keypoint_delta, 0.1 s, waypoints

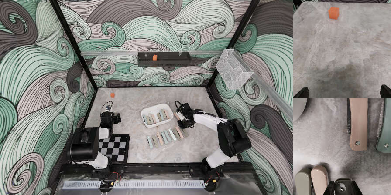R 264 845 421, -6 98 19, 95 -1 32, 21. L -278 813 502, -10 52 85, 99 -1 12, 93. Camera 876, -1 76 64, 100 1 0

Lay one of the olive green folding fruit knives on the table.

R499518504487500496509500504
